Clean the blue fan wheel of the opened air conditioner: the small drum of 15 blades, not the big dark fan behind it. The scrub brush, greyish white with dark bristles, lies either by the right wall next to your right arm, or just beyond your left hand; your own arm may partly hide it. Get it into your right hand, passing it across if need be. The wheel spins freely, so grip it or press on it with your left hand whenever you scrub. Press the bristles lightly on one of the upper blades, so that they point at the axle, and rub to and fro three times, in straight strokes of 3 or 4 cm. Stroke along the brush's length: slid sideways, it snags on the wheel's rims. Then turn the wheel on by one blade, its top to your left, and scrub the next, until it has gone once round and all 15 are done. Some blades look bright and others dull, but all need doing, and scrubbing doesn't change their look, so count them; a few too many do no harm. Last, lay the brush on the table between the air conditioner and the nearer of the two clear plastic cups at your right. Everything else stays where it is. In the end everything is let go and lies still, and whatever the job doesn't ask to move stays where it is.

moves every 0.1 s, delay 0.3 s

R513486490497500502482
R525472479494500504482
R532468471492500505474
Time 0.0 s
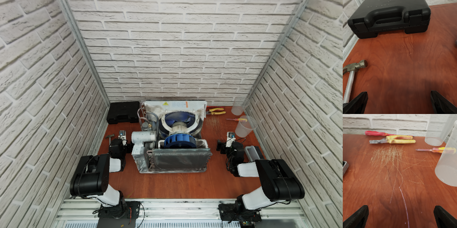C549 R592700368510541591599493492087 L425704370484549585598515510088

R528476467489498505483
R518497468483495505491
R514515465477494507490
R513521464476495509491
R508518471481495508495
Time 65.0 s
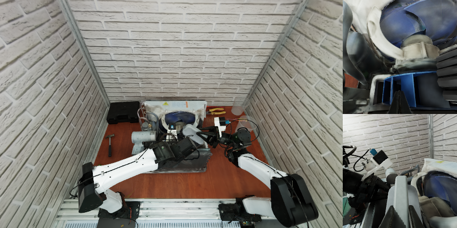C549 R531639345403487520518517597016 L502655342499560580600502500000

R516517498495504498490 L506506498498503500500
R521520496495505498490 L506506498498503500500
R524522493494505498490 L506506498498503500500
R523521491495504498490 L506506498497502500500
R509514494496500498490 L506507498497502500500
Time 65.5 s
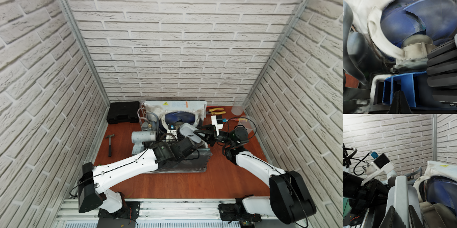C549 R531639345403487521519517597015 L502655342499560580600502500000

R496507497498497498490 L506507498497502500500
R486502501499495499490 L505507498497502500500
R481498503499494499490 L505507498497502500500
R478497504499495499490 L506507498497502500500
R479498504499496499490 L506507498497503500500
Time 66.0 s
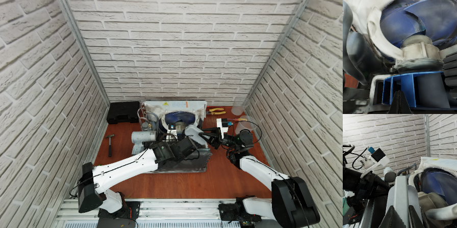C549 R535641345404488525523519596016 L502655342499560580600501500000

R492504502 L506506498497502500500
R506511501497502498490 L506506498497502500500
R515516500496504498490 L506507498497503500500
R517518497495504498490 L506506498498502500500
R517518496495503498490 L506506498498502500500
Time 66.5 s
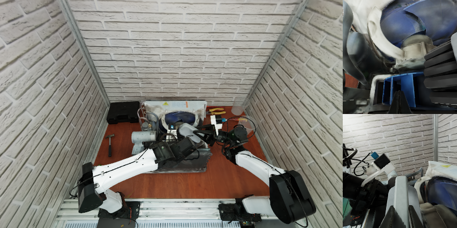C549 R529637345403487518516516597015 L502655342499560580600501500000

R512516495496502498490 L505506498498502500500
R510515494496501498490 L505506498498502500500
R510514493497500498490 L505506498497502500500
R511515493496500498490 L505507498497502500500
R511515493496500498490 L505506498497502500500
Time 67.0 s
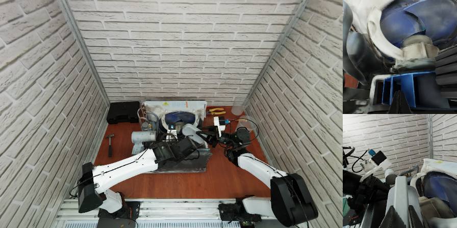C549 R533640345404487523521518596015 L502655342499560580600501500000

R511515492496501498490 L505507498497502500500
R508513492497500499490 L505507498497502500500
R506512493497499499490 L505507498497502501500
R504511494497499499490 L505507498497502501500
R503511495497499498490 L505507498497502500500
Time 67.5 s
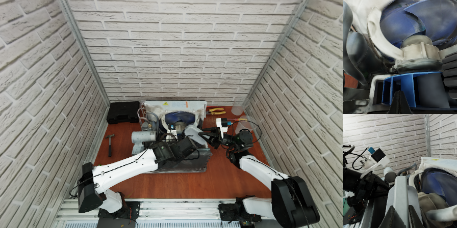C549 R536641344404488526523519595016 L502655342499559580600501500000

R503511495497499498490 L505506498497502500500
R503511496496499498490 L505507498497502501500
R502510496496499499490 L505507498497502501500
R501509497497499499490 L505507498497502501500
R500508498497499499490 L505507498497502501500
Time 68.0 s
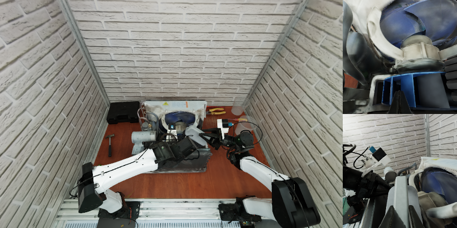C549 R537642344404488526523519595016 L502655342499559580600501500000

R499508499497498499490 L505507498497502501500
R499507499497498499490 L505507498497502501500
R499507499497498499490 L505507498497502501500
R499507499497498499490 L505507498497502501500
R499507499497498499490 L505507498497502501500
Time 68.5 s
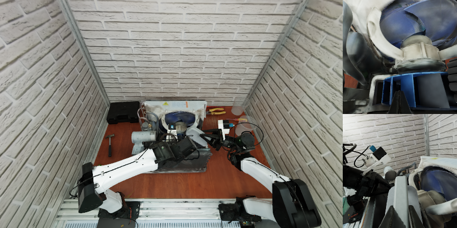C549 R537642343404488526524519595016 L502655342499559580600501500000

R499507500497499499490 L504507498497502501500
R499506500497499499490 L504507498497502501500
R499505500 L503508498497502501500
R499505500 L503508498497502501500
R499504500 L503508498497502502500
R499504500 L503508497497502502500
R498504500 L503508498497502502500
R498504500 L503508498497502502500
R499504500 L503508498497502502500
R499504500 L503508498497502501500
R498504500 L503508498497502501500
R498504500 L503508498497502501500
R499504500 L503508497497502501500
R503495500 L503508497497502501500
R507488500 L503508498497502502500
R508484500 L502508498497502502500
R504484499 L500508498497501503500
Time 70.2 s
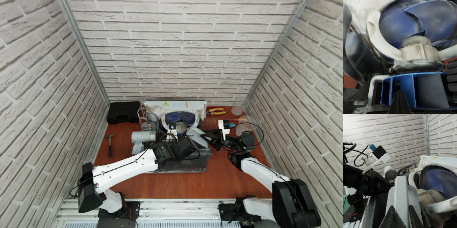C549 R538642343404488526524519595015 L503655343500559581600500500000

R501486499 L498508498498500503500
R500486500503501501490 L496504501501499504500
R500485499503501501490 L495500503503497504500
R500485499504501501490 L493498505505496504500
R500485499504501502490 L492495507506495504500
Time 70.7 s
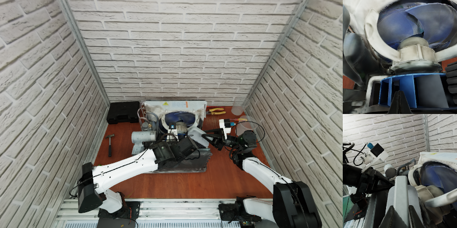C549 R540643344404491526523524594016 L503654343501559581600498500000

R500485500504501502490 L491493508507495504500
R500486500503501502490 L490491509508494504500
R500486500504501502490 L489488510509493503500
R500486500504501501490 L490488510509493503500
R500487500505501501490 L490488509509494503500
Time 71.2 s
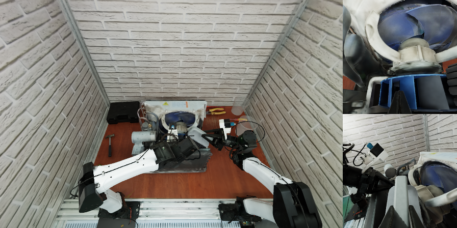C549 R540643344404492526523524594016 L503654343500557582600499501000

R500487500506501501490 L490488508508494502500
R500489501506502501490 L490488508508495502500
R501490502506502501490 L490488507507495502500
R501491502506502501490 L490488507507495502500
R501493502505502501490 L490488506507495502500
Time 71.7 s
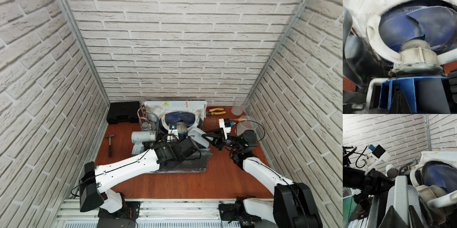C549 R539642343403492524522526594016 L503654344498556583600500502000

R501496502503502501490 L491489506507495502500
R501498503 L491489506506496502500
R501500503 L492489505505496501500
R501501502 L494490503504497501500
R501502502 L496492502503498500500
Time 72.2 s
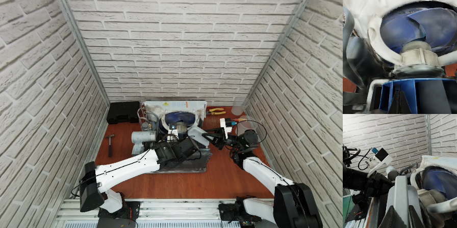C549 R539639343404490524522521595016 L503654344497554584600501504000

R500502501 L497494501
R500502501 L499495500
R500502501 L500496500
R500502500 L500497500
R500502500 L500497500
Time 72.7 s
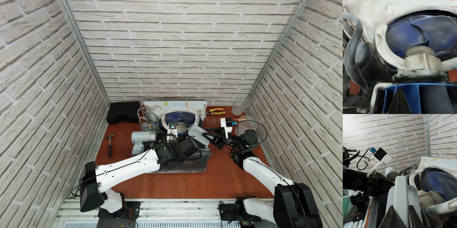C549 R540639343404489525523520595016 L501653345494551586600502506000

R500503500 L500497500
R500502500 L500497500
R500502500 L500497500
R500502500 L500498499
R500502500
R500502500
R500502500
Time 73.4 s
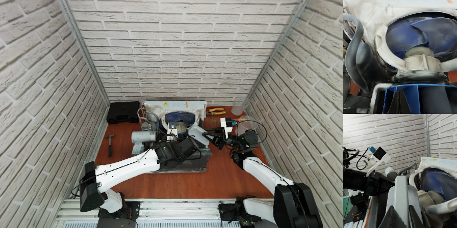C549 R540639343404489525523520595016 L502652345494550586600502506000

R500502500
L513493501503507500500
L528486503505513500500
L531485503506514499500
L533494498501516499500
L535502493496519499500
L528513488491518500500
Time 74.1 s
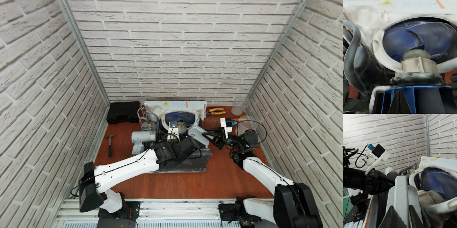C549 R540639343404489526523521595016 L505649346499548588600502500000

L521519486488515501500
L514516488490511500500
L510511491494507501500
L501509494496501501500
L494509496497497501500
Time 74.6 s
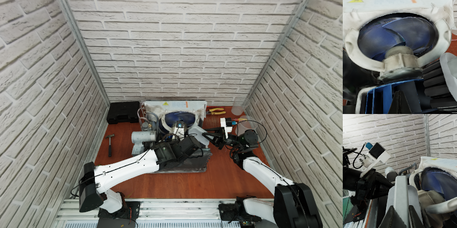C549 R540639343404489526523521595016 L511652344512554583599501485000

L486512495495493501500
L480516494494490501500
R499503500 L478519493492490502500
R498505500 L479521492491491502500
R495511500 L485520492492495503500
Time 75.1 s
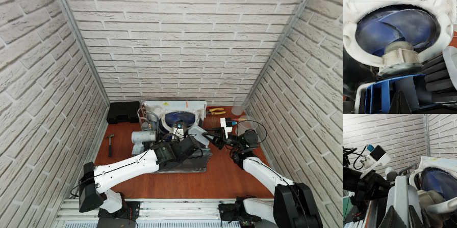C549 R540639343404489526523521595016 L509652343509556582599499489000

R491517500 L492517493493498503500
R492512500 L498514494495500502500
R496505501 L501513495496501501500
R492502504501499500490 L503512495496501501500
R485499506501498500490 L503512495496501501500
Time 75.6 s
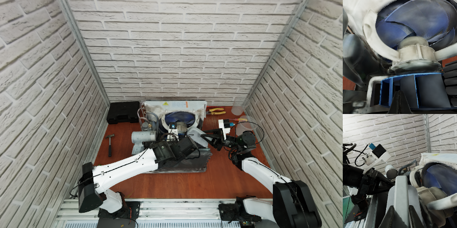C549 R538643343404490525522522595016 L503654343501559580600500498000

R480496508501497500490 L503511496496501501500
R477495509500496500490 L504510496497502501500
R477495509500496500490 L506509497497502500500
R477495509500496500490 L506508498
R490501506499499499490 L507507498498502499500
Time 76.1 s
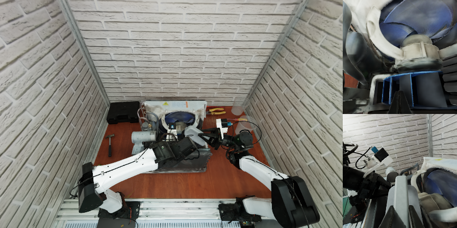C549 R534640344403487522519518596016 L502655342499560580600502500000

R502508502497501498490 L507507498498502499500
R512514498496502498490 L507507499
R518517496496503498490 L507506499
R520519493495503498490 L506507498
R520518491495502498490 L504508498498502500500
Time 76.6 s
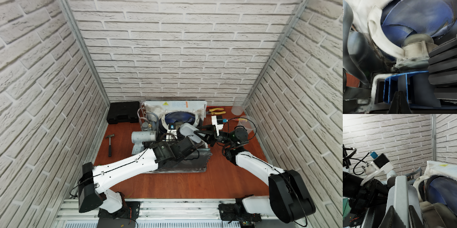C549 R530638345403486521518517597016 L502655342499560580600502500000

R506511494497499498490 L502509498497502502500
R492504497499495498490 L500511498497501503500
R483498500500494498490 L499511497496501504500
R477495502501492498490 L499511497496501504500
R475494503501492499490 L500511497496501503500
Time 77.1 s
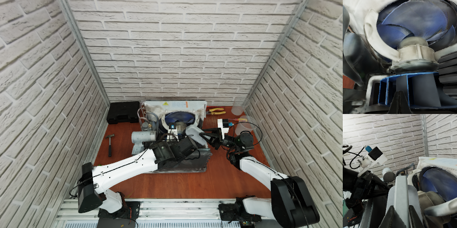C549 R537642345405487528525521595016 L504654342502559581600498499000

R474494503501493499490 L501510498497501503500
R488501499500496499490 L502509498497502502500
R500508496498498498490 L503508498497502501500
R511513494497500497490 L504508498497502501500
R516516492497501497490 L504508498497502500500
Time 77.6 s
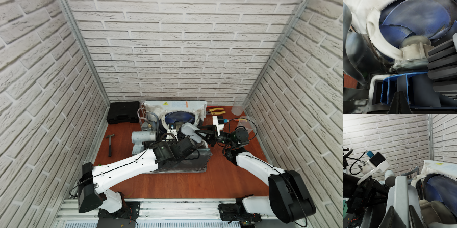C549 R530638347404486522519518596016 L502655342499559580600501500000

R519518489496501497490 L504508498497502500500
R519517488497501497490 L504508498497502501500
R506510492498498498490 L504508498497502501500
R492503496500495498490 L504508498497502501500
R483497500501493499490 L504508498497502501500
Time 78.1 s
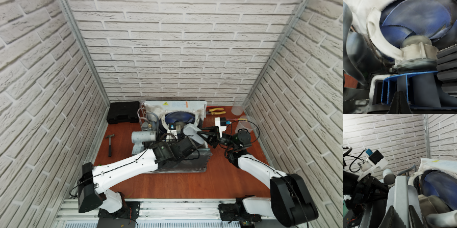C549 R536641345405487527524520595016 L502655342499559580600501500000

R477494502501492499490 L504508498497502501500
R475493503501492499490 L504508498497502500500
R475494503501493499490 L505507498497502500500
R488501500499496498490 L505507498497502500500
R501508497498498498490 L506507498497502500500
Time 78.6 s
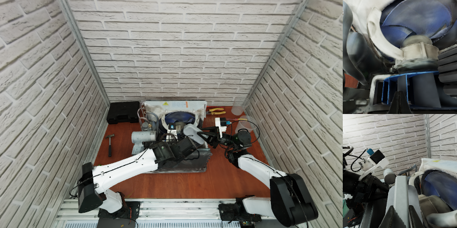C549 R532640346404486524521519596016 L502655342499560580600501500000

R511513495497500498490 L506506498498502499500
R517516493496501498490 L506506498498502499500
R520518490495501497490 L506506498498502499500
R519517489495501497490 L506507498497502500500
R517504490496499498490 L505507498497502500500
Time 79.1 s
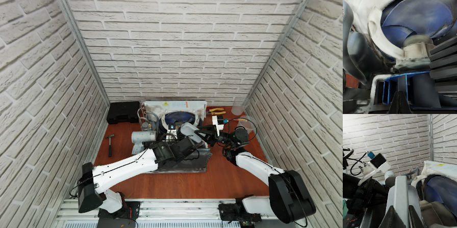C549 R532640346404486524521518596016 L502655342499560580600502500000

R514493491497498498490 L505507498497502500500
R510488493498497499490 L505507498497502500500
R505488494 L505506498498501500500
R501490496502498500490 L504505499499501500500
R500492497502498499490 L502501502502499500500
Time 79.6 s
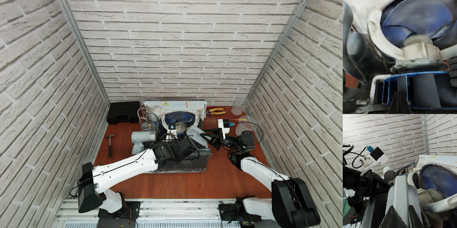C549 R539642344404489527524523594016 L502655342499560580600501500000

R500491497503498499490 L500497504504498500500
R501491498503498500490 L499495506506497500500
R501489497505499500490 L499492507507496500500
R501488497505499500490 L498490509508495500500
R501489498505499500490 L497488510509494500500
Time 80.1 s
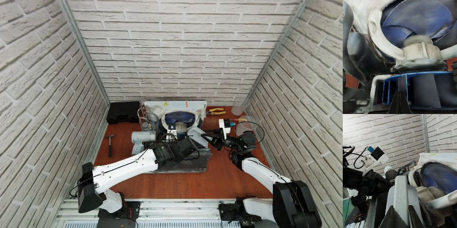C549 R539643344404490527523526594016 L502655342499559581600502500000

R501490498504499500490 L495485511510494500500
R501493499503500500490 L495485510510494499500
R501497499 L495485509509495499500
L495486508508495500500
L494487507507495500500
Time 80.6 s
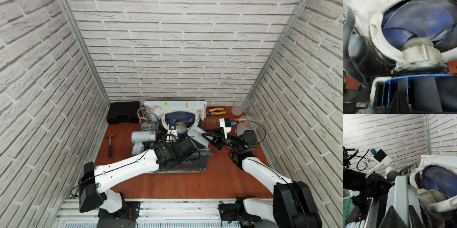C549 R539640343404489525522523595016 L502655343497557582600502502000

L493487507507495501500
L493487507507495500500
L494487507507496500500
L494487506506496500500
L494488505506496500500
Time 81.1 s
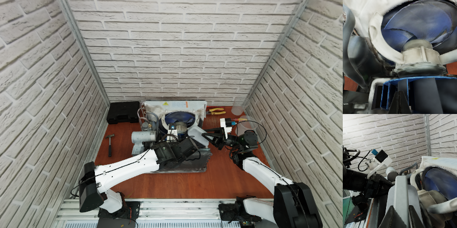C549 R539640343404489525522522595016 L502655344497555583600502503000

L493489504505497501500
L494490503504497500500
L495492502503498500500
L497493501
L498494500
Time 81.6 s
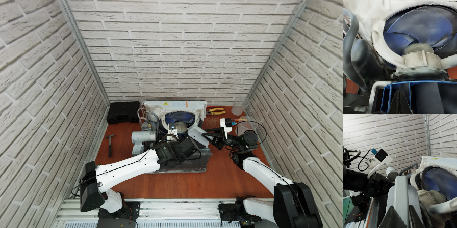C549 R539640343404489525522522595016 L502653345494552585600502505000

L499495500
L500496499
L500497499
L499498499
hold
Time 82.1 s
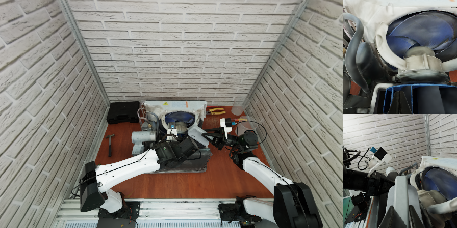C549 R539640343404489525522522595016 L501652345493550586600502506000

hold
hold
hold
hold
hold
hold
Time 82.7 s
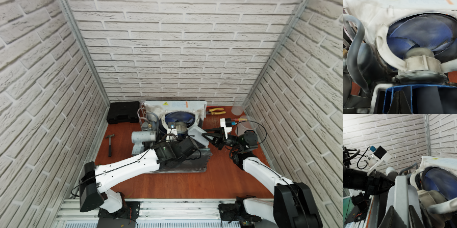C549 R539640343404489525522522595016 L501652345494550586600501506000

hold
L511495501502505500500
L521489503505509500500
L529492501502514500500
L534497497499517499500
L528508491493516499500
L522516488488515499500
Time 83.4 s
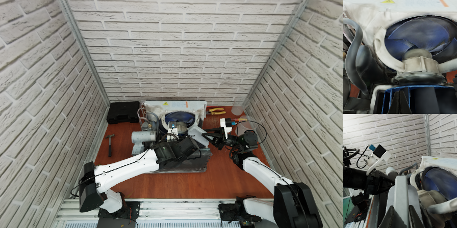C549 R539640343404489525522522595016 L504650346497548588600502502000

L515514490490511500500
L510510493493507500500
L502507495496502500500
L497509496495500500500
L492512495494497501500
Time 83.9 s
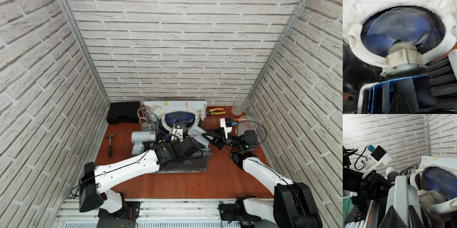C549 R539640343404489525522522595016 L509652344508555583599501489000

L488515494493495501500
R499502501 L487517493492495501500
R498504501 L486519493491495501500
R494511500 L491518493492497502500
R490519500 L495516494493499502500
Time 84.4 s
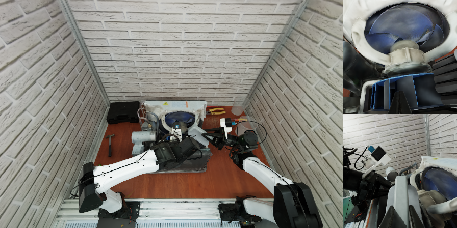C549 R539640343404489525522522595016 L507653343505556582600500494000

R492518501 L500514495495500501500
R493513500 L502512496495501501500
R490501501501498500490 L503511496496501501500
R483498503501496500490 L503511496496502501500
R478495504501495500490 L503511496496502501500
